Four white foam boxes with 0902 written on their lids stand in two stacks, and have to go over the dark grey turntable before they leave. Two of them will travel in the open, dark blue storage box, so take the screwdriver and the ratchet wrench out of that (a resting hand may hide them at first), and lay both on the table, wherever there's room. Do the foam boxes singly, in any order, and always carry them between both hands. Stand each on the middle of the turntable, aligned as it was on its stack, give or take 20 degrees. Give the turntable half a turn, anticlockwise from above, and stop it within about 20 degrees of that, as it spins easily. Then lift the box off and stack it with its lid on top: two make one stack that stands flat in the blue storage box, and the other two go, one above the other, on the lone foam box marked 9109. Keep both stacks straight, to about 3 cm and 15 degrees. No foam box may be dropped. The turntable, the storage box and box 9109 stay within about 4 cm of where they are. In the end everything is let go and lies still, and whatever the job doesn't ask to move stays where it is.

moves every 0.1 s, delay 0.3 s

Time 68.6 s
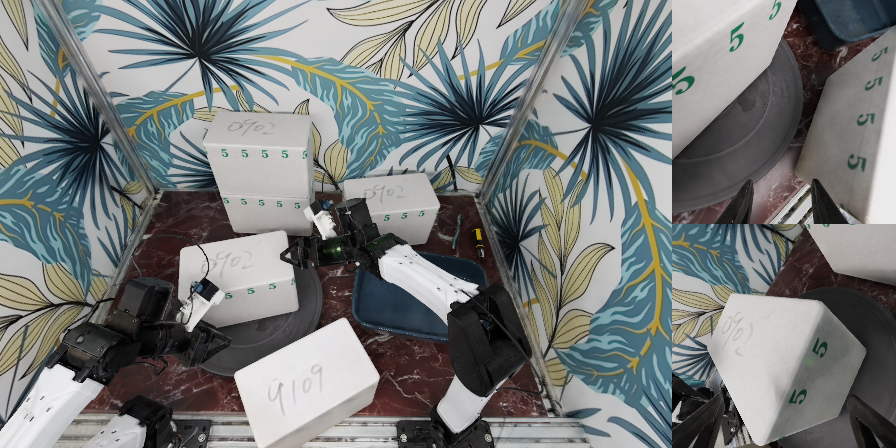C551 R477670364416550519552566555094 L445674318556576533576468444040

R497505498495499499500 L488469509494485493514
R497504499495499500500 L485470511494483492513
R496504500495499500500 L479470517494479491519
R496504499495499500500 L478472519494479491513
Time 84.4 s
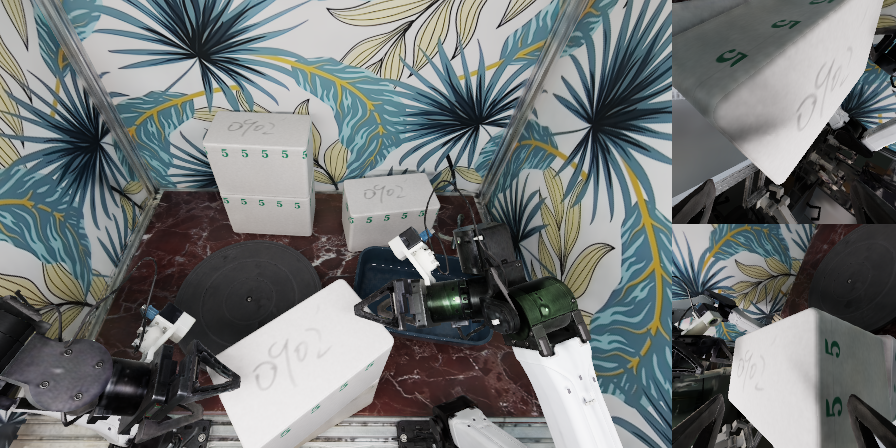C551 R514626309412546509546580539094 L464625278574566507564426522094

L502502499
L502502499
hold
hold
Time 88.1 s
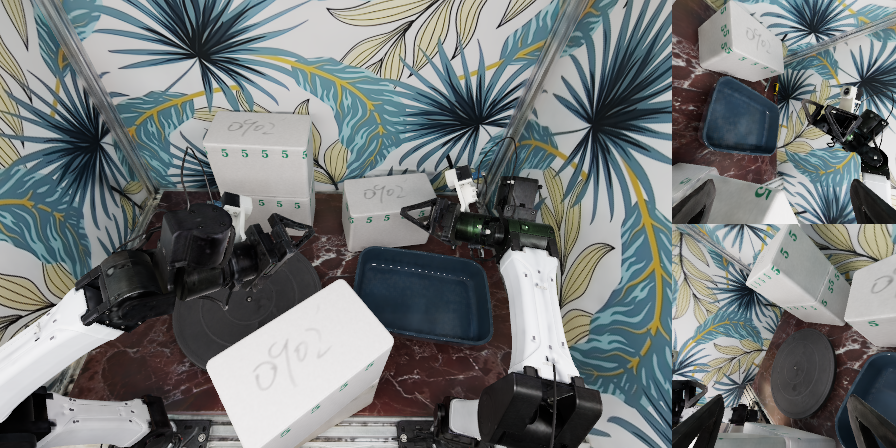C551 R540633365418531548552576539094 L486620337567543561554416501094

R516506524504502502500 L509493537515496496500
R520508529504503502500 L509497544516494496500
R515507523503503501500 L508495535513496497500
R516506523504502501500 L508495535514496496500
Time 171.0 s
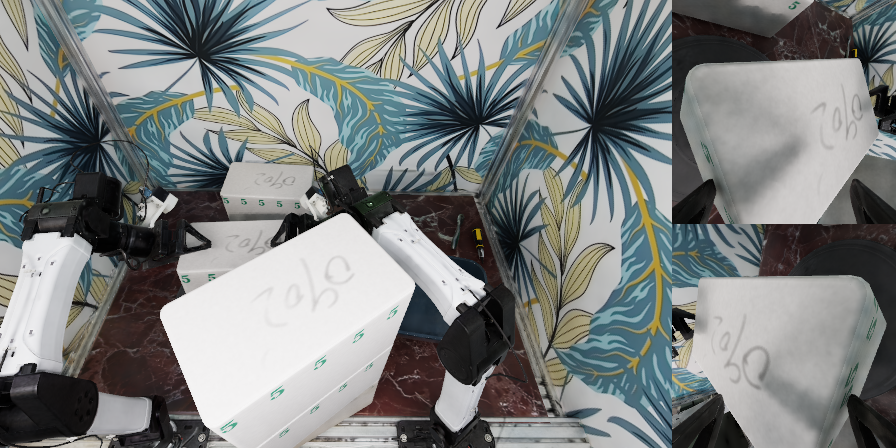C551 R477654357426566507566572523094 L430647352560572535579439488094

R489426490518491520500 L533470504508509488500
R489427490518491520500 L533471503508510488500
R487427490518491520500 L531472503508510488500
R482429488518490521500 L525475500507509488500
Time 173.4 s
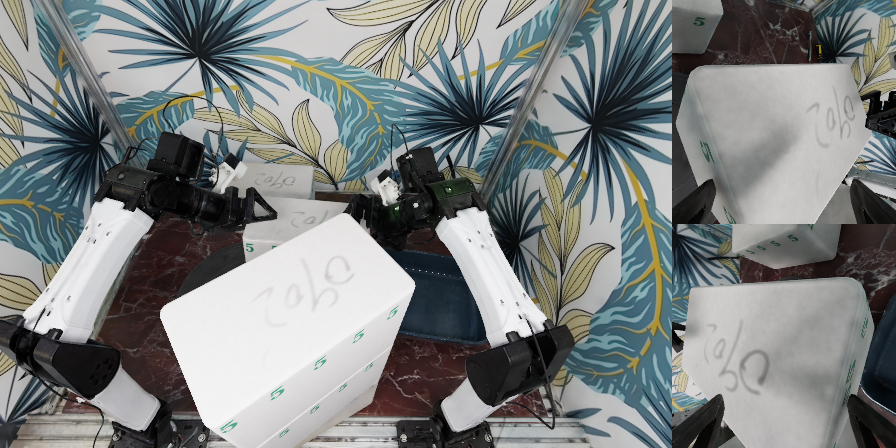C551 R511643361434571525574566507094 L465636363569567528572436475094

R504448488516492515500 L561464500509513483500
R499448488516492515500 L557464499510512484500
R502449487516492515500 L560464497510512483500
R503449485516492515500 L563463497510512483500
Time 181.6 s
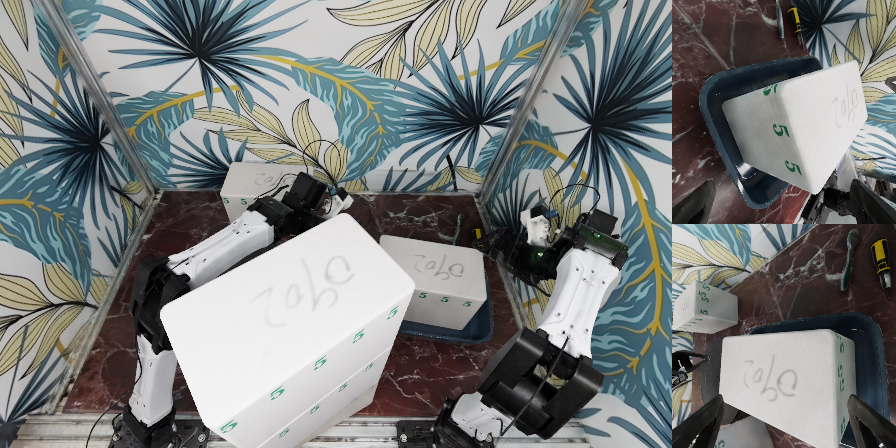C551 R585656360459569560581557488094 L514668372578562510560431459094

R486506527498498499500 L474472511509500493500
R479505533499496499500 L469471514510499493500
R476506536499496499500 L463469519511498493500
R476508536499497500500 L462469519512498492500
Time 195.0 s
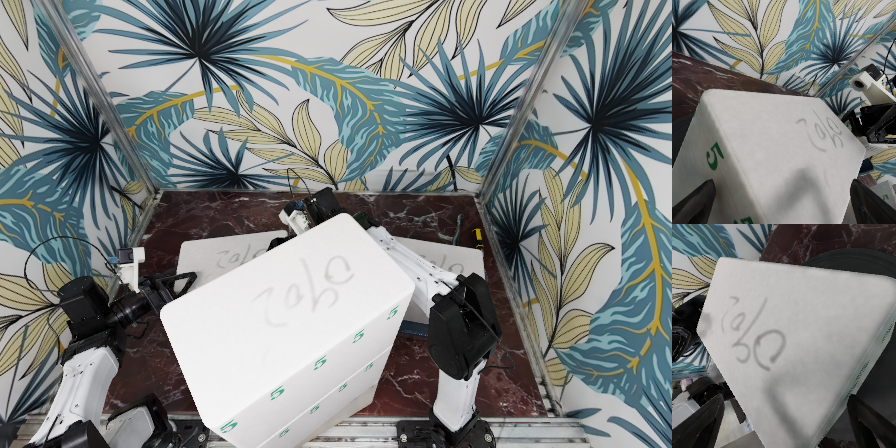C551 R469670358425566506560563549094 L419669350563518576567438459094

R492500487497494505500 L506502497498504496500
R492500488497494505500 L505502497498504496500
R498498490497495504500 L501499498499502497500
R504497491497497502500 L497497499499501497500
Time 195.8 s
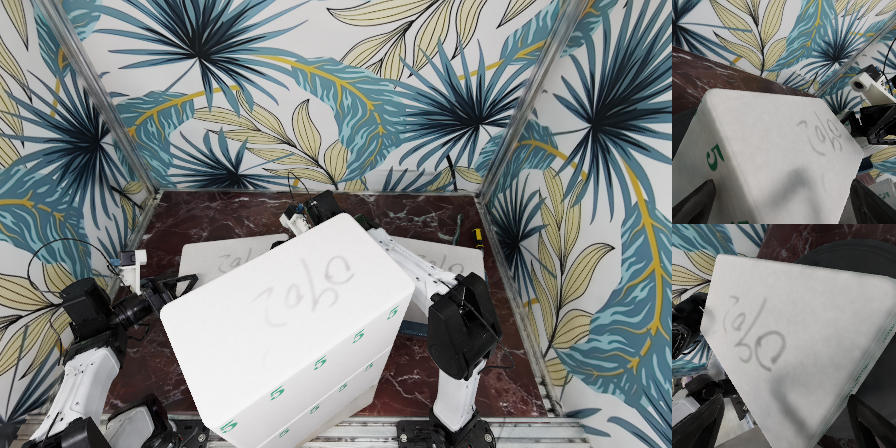C551 R469671357425567504560564548094 L419670350563518575566437459094

R512491494 L492492501500499498500
R513490494499499501500 L490491500501499498500
R511492494 L492493499
R508493494 L496495499
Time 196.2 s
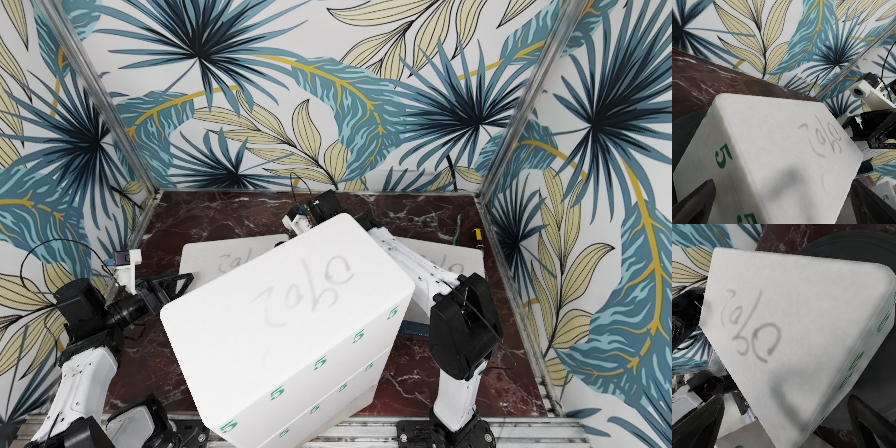C551 R471671356426567502560565547094 L417669350562517577567437460094

R505495493 L499496500
R504496494 L500497500
R503496494 L499497500
R503495494 L499497500
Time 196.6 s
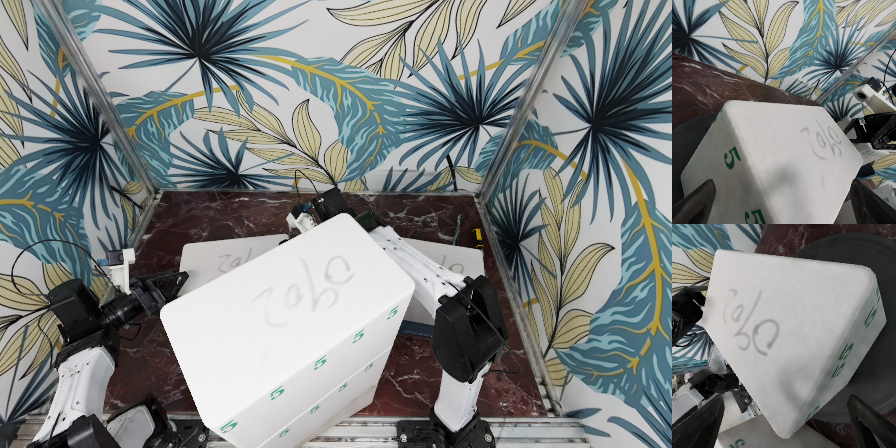C551 R473670356426568502561564547094 L415667350560516578567438461094

R503496495 L499498500
R502498496
R501502497
R501505498 L499502501
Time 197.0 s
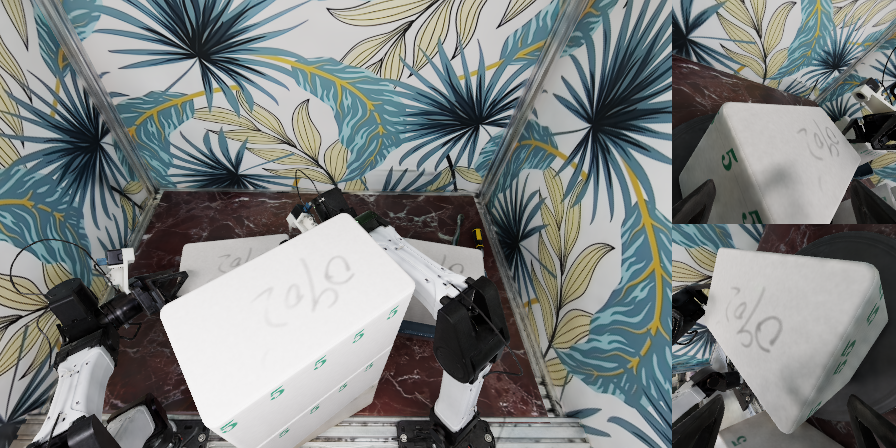C551 R474669355426567502560565547094 L415666350561515578567438460094

R501505499
R500503500
hold
hold
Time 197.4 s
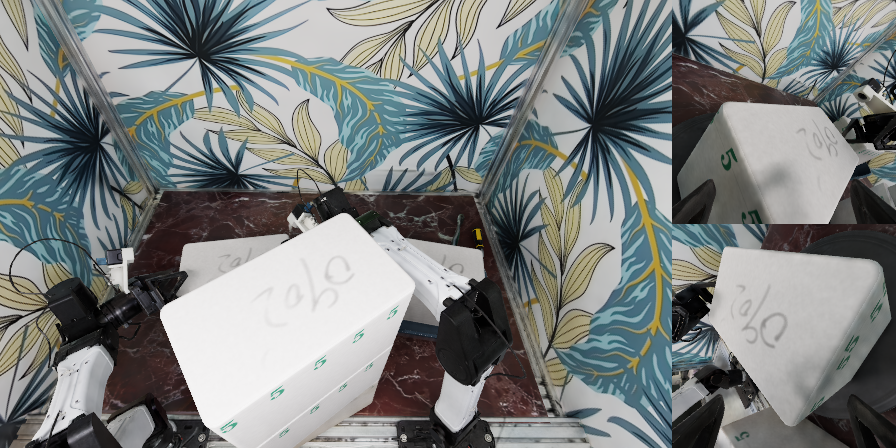C551 R474668354425566501559566547094 L415667350562516577566437460094

R502501500 L493492501500498500500
R504501499 L486484503500497501500
R506501499499501499500 L483483516498498504500
R506499498 L485488528496500506500
R505497498 L489496533494502508500
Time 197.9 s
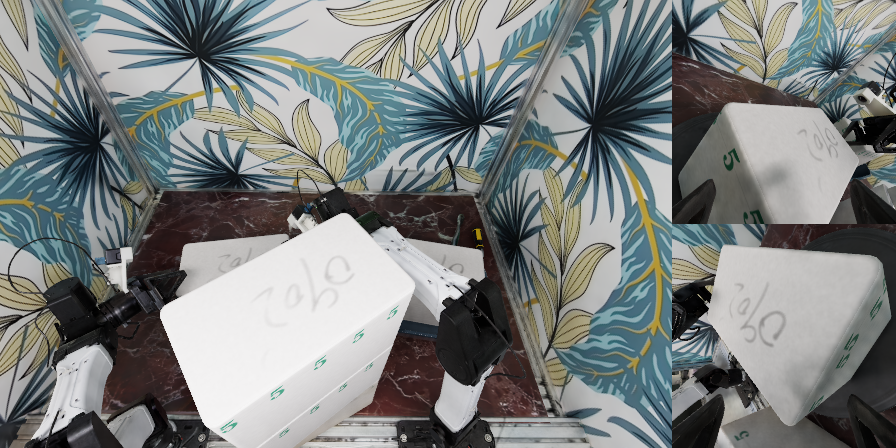C551 R474669354426567501559566547094 L413665350561516578566436461094

R505497498 L493504537492502509480
R504498499 L497504538493503510480
R504498499 L499503540493503511490
R504498499 L504509540492504511478
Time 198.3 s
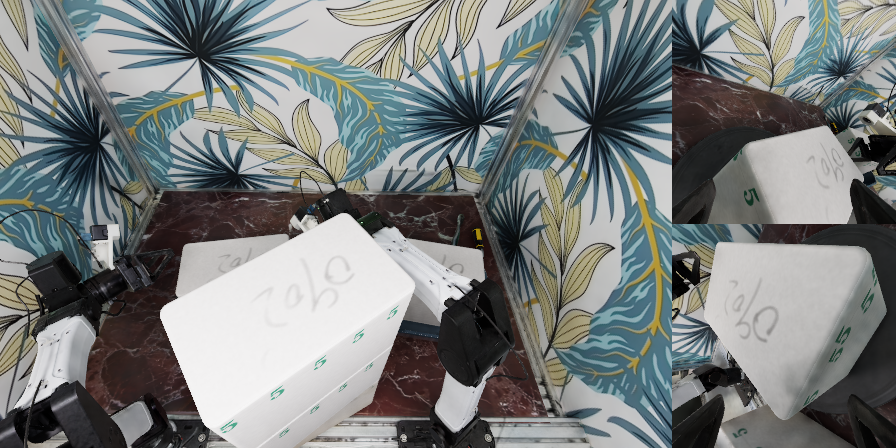C551 R476669354426567500560566546094 L407659359560520578569438463090

R505497498 L509513540491505511479
R505497498 L513516539490506510489
R505497498 L516520537489506510479
R504498498 L518523535489506510479
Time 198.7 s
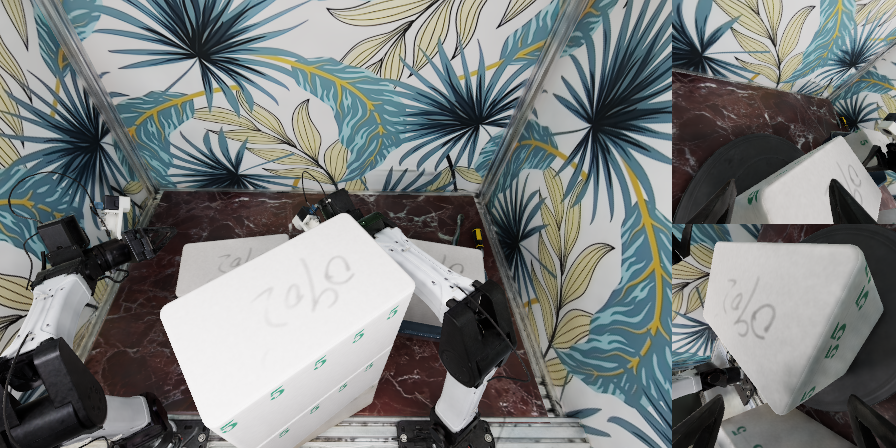C551 R477669354426568501560566545094 L407657373562530573572441462060

R504498498 L521526533489507511489
R503498498 L515522521492505509500
R503498498 L516526518492505509479
R503498498 L519529517491506509479
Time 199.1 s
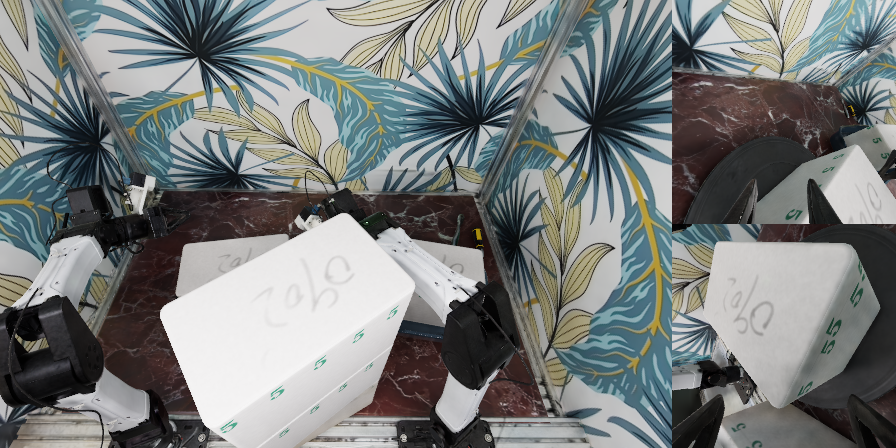C551 R478669353426567501560566545094 L413659387565540564573444461034

R504498498500500500500 L524532524491508510489
R503498499 L520528516493506508500
R503497499 L520534510492506508487
R503498498 L520537507492507509487
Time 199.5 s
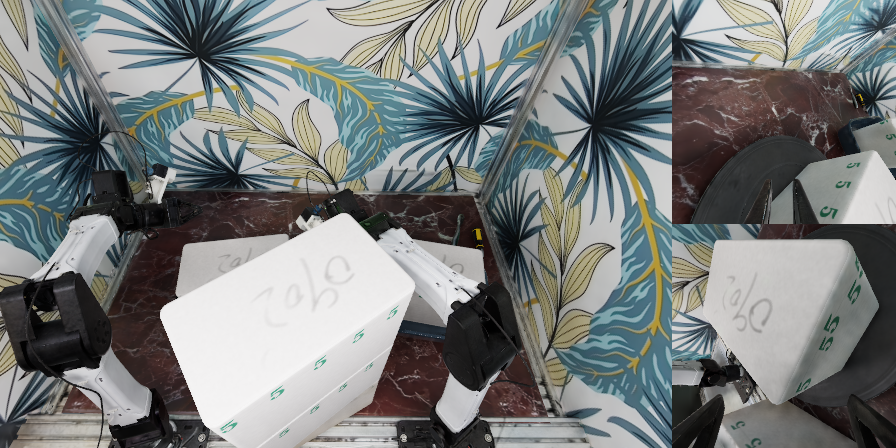C551 R479669353426567501560566545094 L418664395566549557574446460014

R504497498 L524541511492509510500
R503497498 L520536507493507508500
R503497499500500500500 L521539501492507508500
R503498498 L520540499492508509500
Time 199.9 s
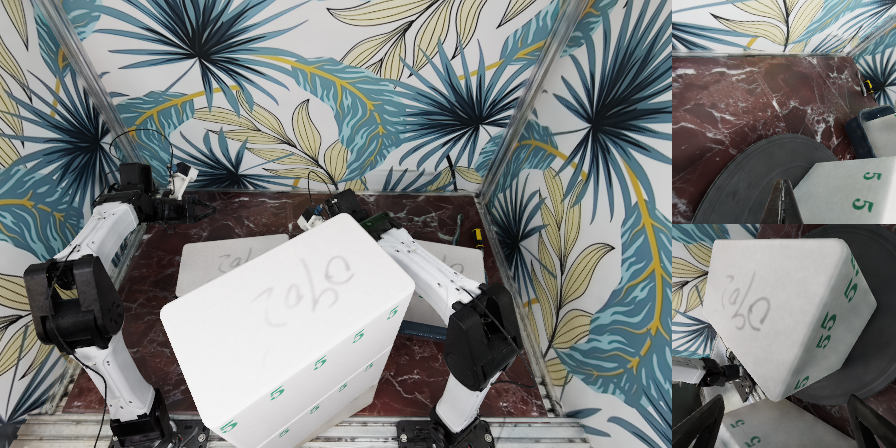C551 R480669353426568501561565545094 L424671401566556550575448458000

R503498498 L523544501492509510500
R502498498 L518537499493507508500
R503498498 L520540494492508508500
R503498499 L519541493492508509500
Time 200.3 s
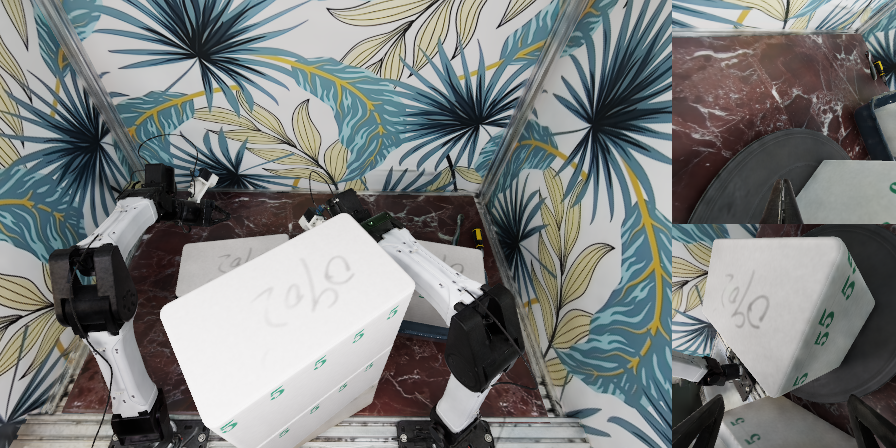C551 R481669353427568501561565545094 L431681403566563541575450456000

R504498499 L522545494492509509500
R503498499 L518539493493507508500
R502498498 L518538491493507507500
R501498498 L516533492495507507500
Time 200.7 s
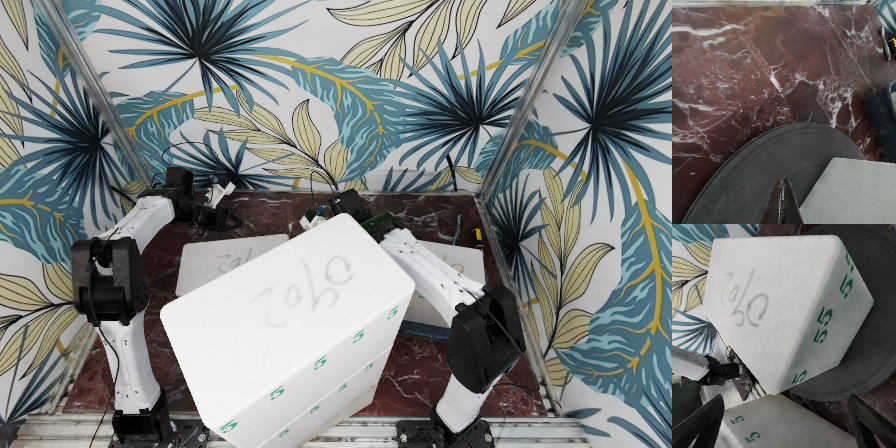C551 R481669353427568501561565545094 L437690403565569532574451454000

R501498499 L516532493496507506500
R501498499500501500500 L516532493496507506500
R501498499 L514528493496506505500
R501498499 L510525494497504504500
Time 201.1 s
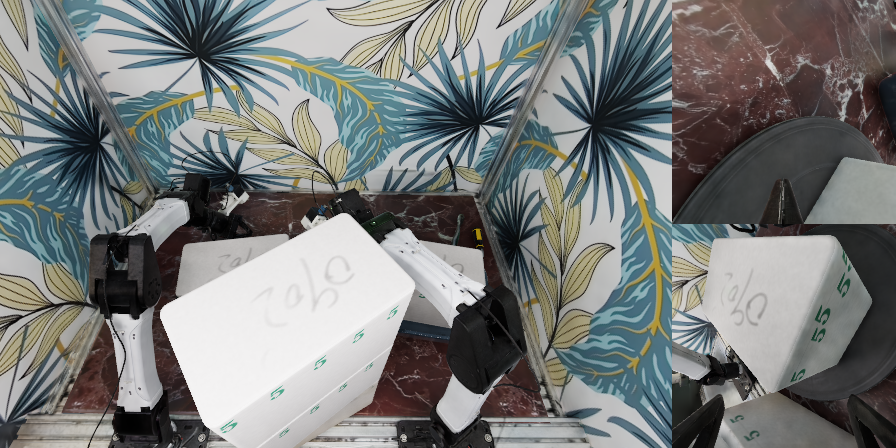C551 R482669353427568501561565545094 L442699402564573525574452452000

L506522494497503504500
L504521494497503503500
L504523494497503503500
R500501501 L504524494497503503500
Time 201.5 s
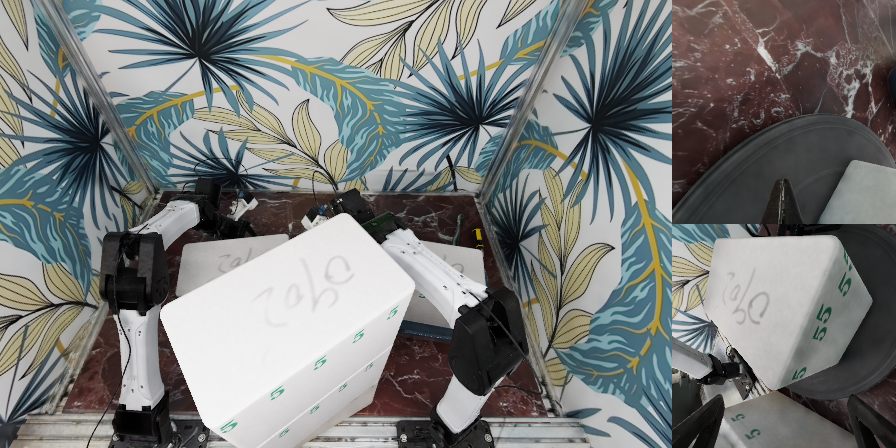C551 R482668352426568501561565545094 L445704401563575520573453450000

L505524494497503503500
L505521494497503502500
L505519494498503502500
L505516494498503502500
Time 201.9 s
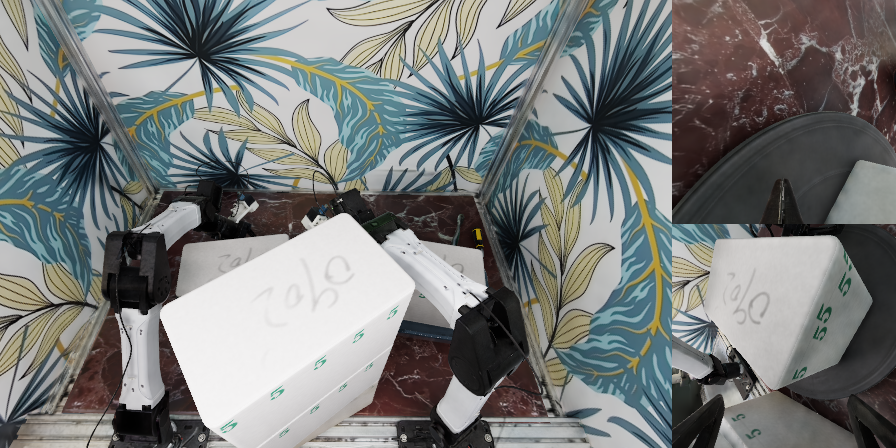C551 R482668352426568501561566545094 L445707401562576519573452451000

L505514494499503502500
L505514494498503502500
L505514494498503502500
L504513494498502502500
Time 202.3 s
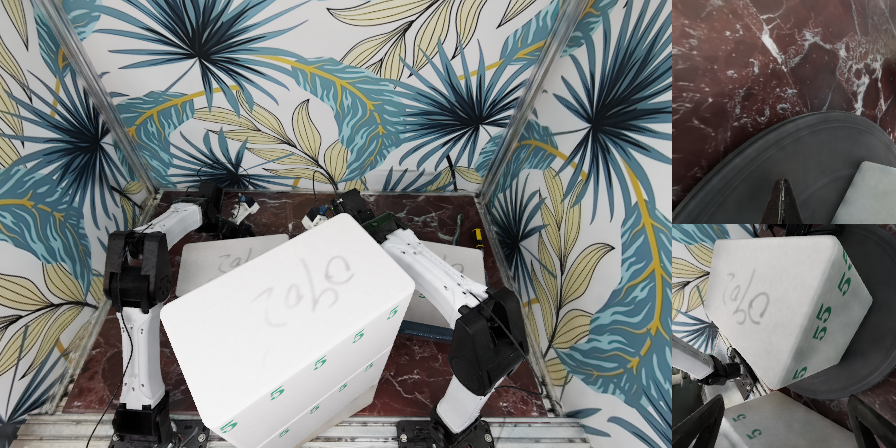C551 R482668352426568501561566544094 L445709401562576518573452451000

L502510495
L499506496
L499502499
hold
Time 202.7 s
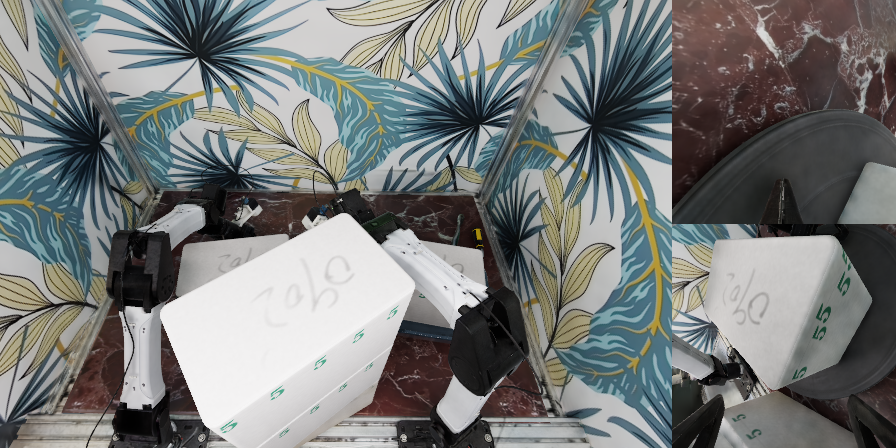C551 R482668352426568501561566544094 L447711400562577516572452450000

hold
hold
L498510497498500501500
L496521495496499503500
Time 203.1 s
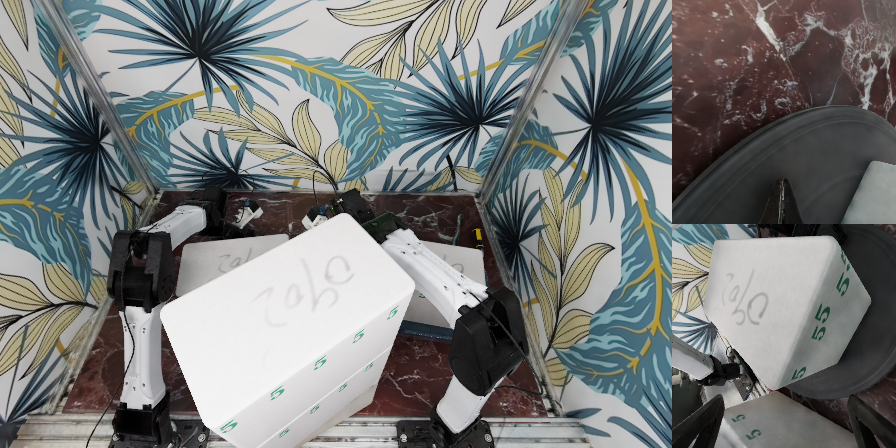C551 R482668352427568501561565544094 L447712400561577516573453450000

L484521496499499505500
L472516498502500507500
L459515496504499510500
L444515494504498512500
L449515494502497512500
L449515489501497513500
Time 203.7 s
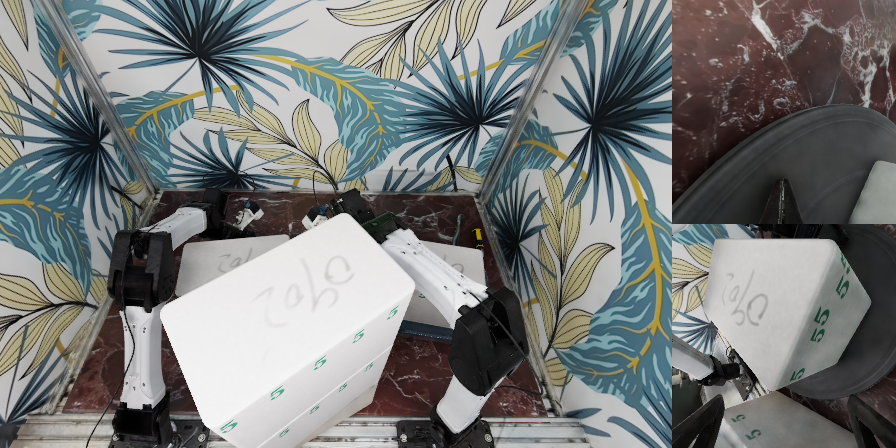C551 R482668352427568501561565544094 L447713399563576516571453447000

L450515484502498513500
L449514482503498514500
L445514476501497514500
L445514471500497514500
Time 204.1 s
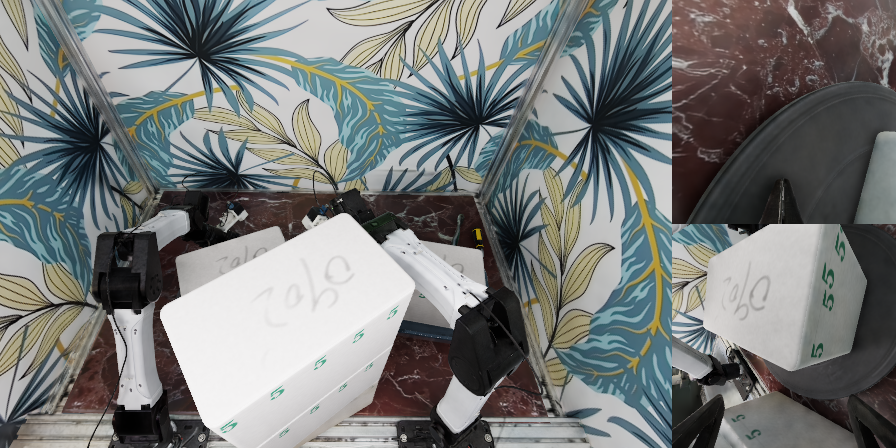C551 R482668352427568501561565544094 L435713398560577521573458446000

L449514469499497514500
L452513465499498514500
L455513462498498514500
L458513460498499513500
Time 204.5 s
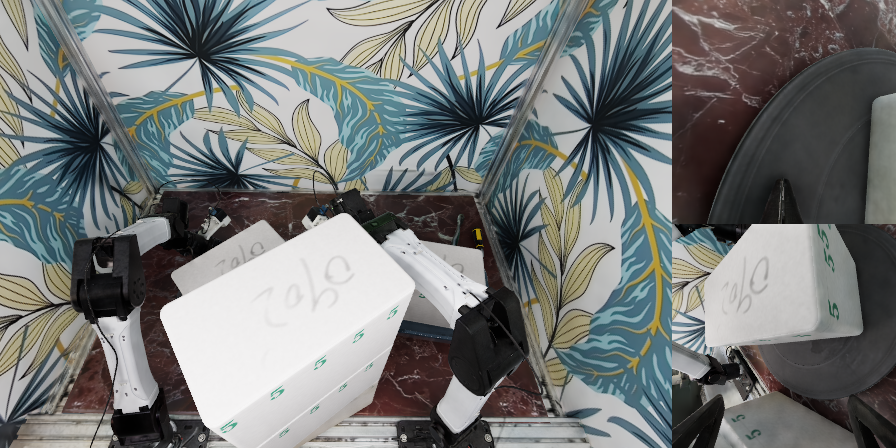C551 R482668352427568501561565544094 L422713393556579527576465445000

L461513456497499513500
L464512453497499512500
L467512452497499512500
L472512450496499511500
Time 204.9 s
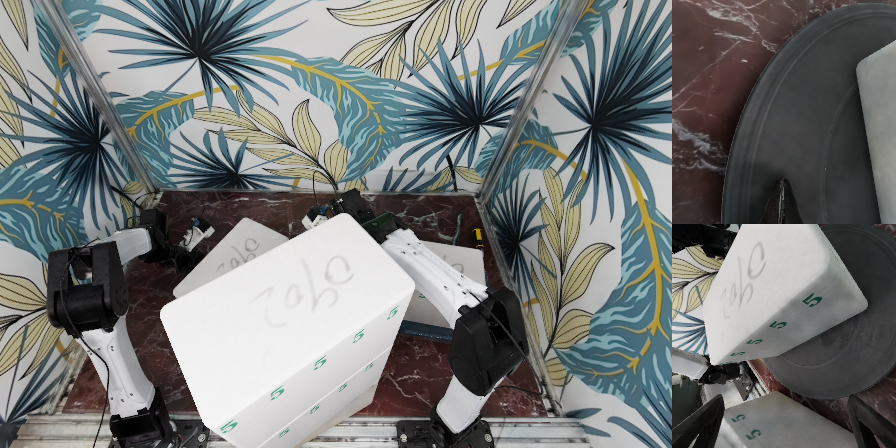C551 R482668352427568501561565544094 L412713383551581530578472444000

L476511448495499511500
L479511448495499511500
L484511445494499510500
L489510444493499509500
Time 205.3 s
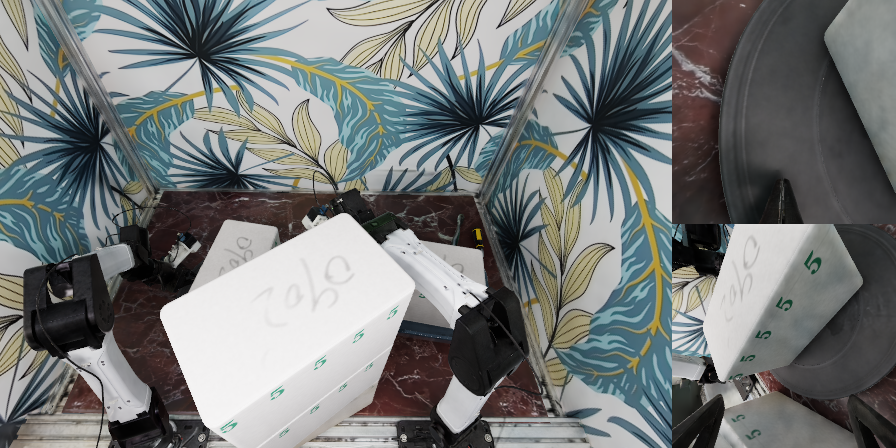C551 R482668352427568501561565544094 L406713371547582533580477444000

L492510443492500509500
L493510455492500508500
L499510455492500506500
L503509452492500505500
